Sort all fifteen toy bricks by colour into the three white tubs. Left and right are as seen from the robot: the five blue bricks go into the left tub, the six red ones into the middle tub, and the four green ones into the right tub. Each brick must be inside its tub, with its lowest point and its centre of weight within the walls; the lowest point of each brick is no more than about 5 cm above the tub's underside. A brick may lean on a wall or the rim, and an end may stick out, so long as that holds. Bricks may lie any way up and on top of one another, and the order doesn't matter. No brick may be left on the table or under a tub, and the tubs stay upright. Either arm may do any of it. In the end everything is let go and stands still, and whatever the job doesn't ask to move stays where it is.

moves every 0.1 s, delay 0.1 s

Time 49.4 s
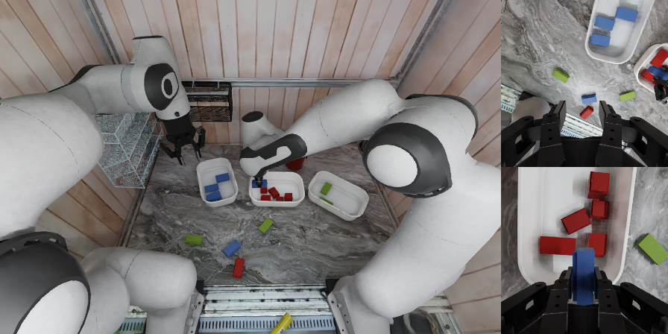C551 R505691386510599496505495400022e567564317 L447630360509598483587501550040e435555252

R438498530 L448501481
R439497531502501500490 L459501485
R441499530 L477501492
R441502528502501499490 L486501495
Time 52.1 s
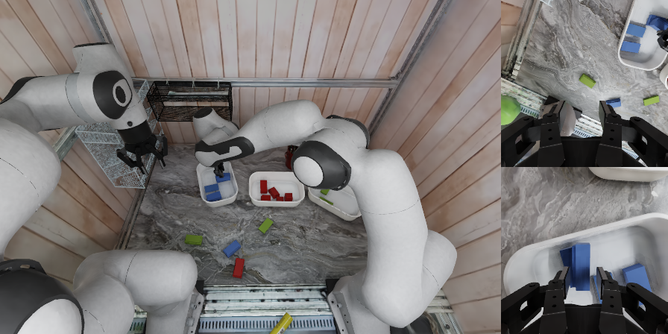C551 R467696400508600500502499400032e548586331 L427630353509598483587501550040e435558245

R484489443501502510516
R482499436501503513513
R483501439501504515500
R483500441501503516500
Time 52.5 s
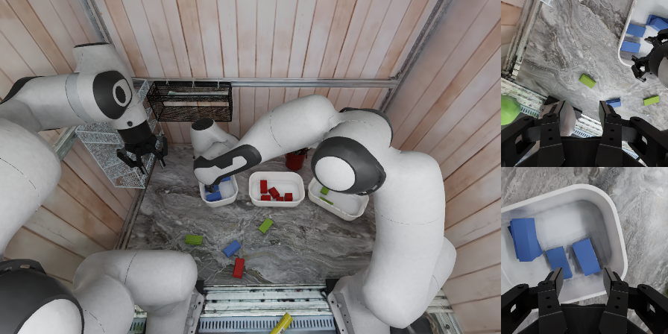C551 R459693375491600501498501400049e552574321 L427630353509598483587501550040e435558245

R482500439501503516500
R481500438501503515500
R482500438500503515500
R482505440500503514500
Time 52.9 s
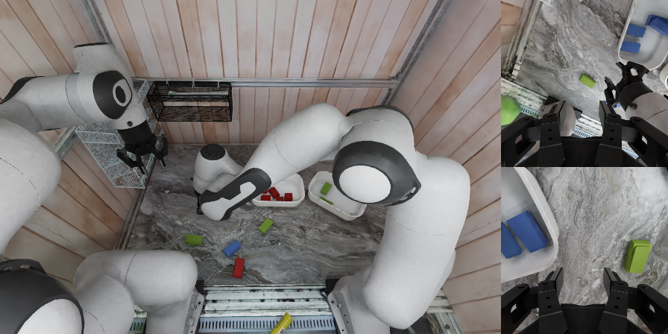C551 R451693350469595503493501400048e554568313 L427630353509598483587501550040e435558245

R483510444500503512500
R487516459500502508500
R490520475500501505500
R496517494
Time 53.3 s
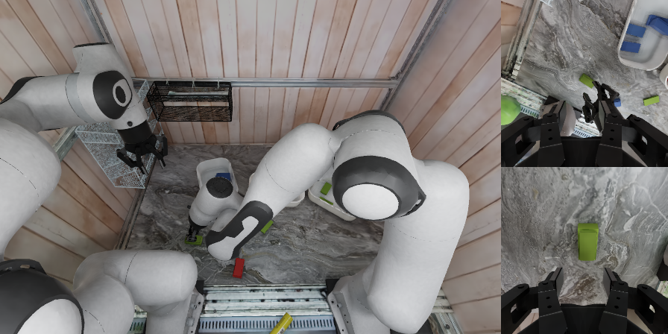C551 R445699332458591504490500400048e550568309 L427630353509598483587501550040e435558245

R497511498
R497502499
R498500499
hold
